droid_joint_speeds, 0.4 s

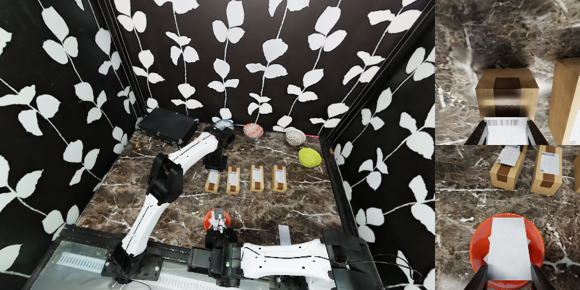R joints 89 95 57 -39 47 71, 131 7 96, 74 13 -66, 18 -98 2, 40. L joints -34 139 130 -80 -1 -26, 392 44 63, -1 1 -100, -13 -99 -1, 40. Camera -61 19 797, 64 2 -77, 7 -100 3

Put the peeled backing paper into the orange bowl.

[-0.01, 0.08, -0.07, 0.15, 0.00, -0.01, 0.70, 0.00, -0.01, -0.13, 0.12, 0.01, 0.00, 0.70]
